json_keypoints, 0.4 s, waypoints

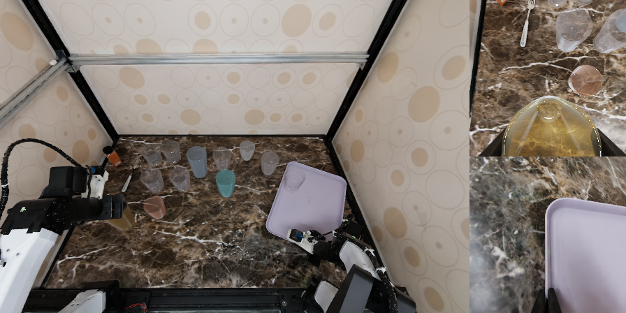R 178 -285 24, 42 56 -71, 89 -42 20, 5. L 236 321 207, 50 4 -87, 7 -100 0, 83. Camera -61 -58 798, 64 -1 -77, -1 -100 1
{"right": {"points": [127.2, -351.6, 110.1, 166.9, -279.5, 21.9, 188.8, -289.7, 26.9]}, "left": {"points": [176.5, 316.5, 310.7, 239.8, 269.9, 206.5, 232.4, 372.2, 206.7]}}

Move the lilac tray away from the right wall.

{"right": {"points": [108.7, -337.2, 128.6, 170.6, -275.8, 45.6, 186.8, -283.9, 54.1]}, "left": {"points": [176.4, 316.4, 310.5, 239.6, 272.0, 206.3, 232.4, 370.0, 206.5]}}
